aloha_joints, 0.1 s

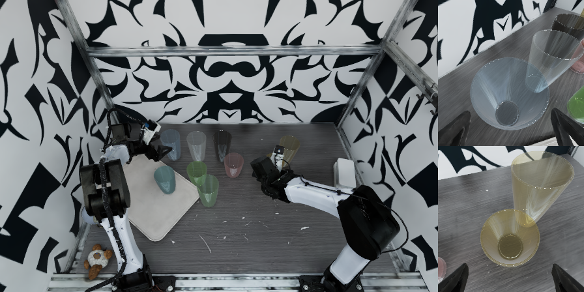R joints 37 98 58 -11 42 38, 398 -156 110, 77 -27 -58, -32 -95 2, 90. L joints 14 120 86 -14 56 41, 519 296 125, 56 -71 -44, -77 -64 5, 90. Camera -118 66 894, 63 -1 -78, 0 -100 0
[0.243, 2.093, 1.501, -0.252, 0.980, 0.707, 0.99, 0.639, 1.716, 1.017, -0.187, 0.739, 0.668, 1.00]

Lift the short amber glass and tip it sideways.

[0.294, 1.992, 1.488, -0.351, 1.062, 0.594, 1.00, 0.637, 1.717, 1.026, -0.181, 0.742, 0.674, 1.00]
